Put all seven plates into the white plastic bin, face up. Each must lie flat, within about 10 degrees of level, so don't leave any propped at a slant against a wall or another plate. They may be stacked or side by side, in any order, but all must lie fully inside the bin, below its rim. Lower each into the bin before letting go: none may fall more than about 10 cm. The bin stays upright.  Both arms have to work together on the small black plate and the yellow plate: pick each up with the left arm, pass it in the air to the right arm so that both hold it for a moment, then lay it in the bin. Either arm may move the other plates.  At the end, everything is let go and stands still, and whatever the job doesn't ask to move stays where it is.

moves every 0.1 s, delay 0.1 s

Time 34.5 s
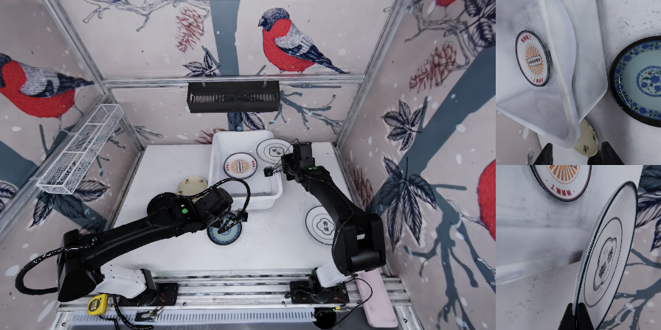C550 R537670391477561576484421559004 L476674344514573567479569430037

R461467518510497502496 L489536474503497501500
R461470518509497502496 L489536475503497501500
R460472517509497502496 L489536476503497501500
R461477517507497502496 L488535477503497500500
R462481517506498501496 L488535476503497500500
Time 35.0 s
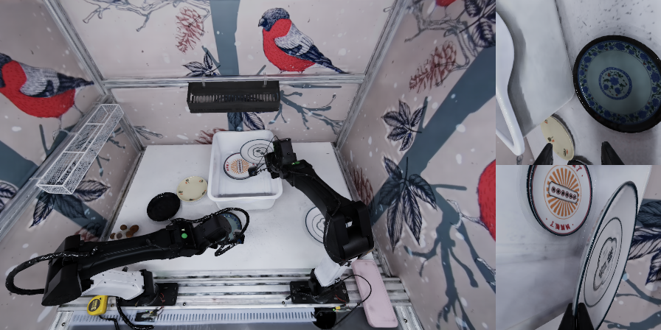C550 R521671393472564571477423560004 L473688332515572568477570432037

R475478516508500502496 L490524485503497500500
R478479515507500502496 L490522487503497501500
R481479515507501502496 L490521489503496501500
R479478518508501502496 L488524486502497502500
R482477516509501503496 L488520490502497503500
